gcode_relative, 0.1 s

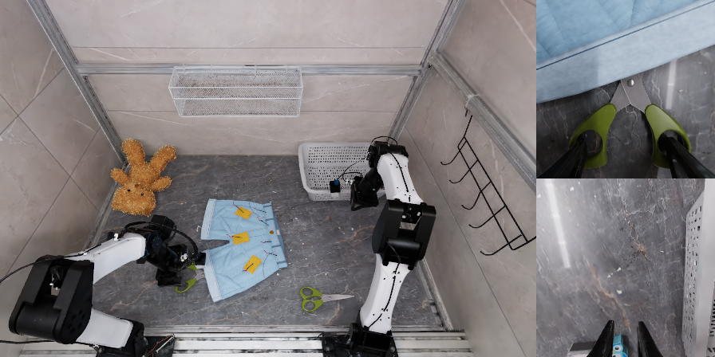R 399 -346 133, 1 20 -98, 100 -9 -1, 23. L 215 217 18, 0 -29 -96, -100 -3 1, 74. Camera -120 -49 883, 65 -1 -76, -1 -100 1

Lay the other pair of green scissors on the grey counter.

T1 G91 G1 X0.0 Y0.0 Z0.0 A0.0 B0.0 C0.0 S22.0
T2 G91 G1 X-0.2 Y1.8 Z-0.1 A0.0 B0.0 C0.0 S75.6
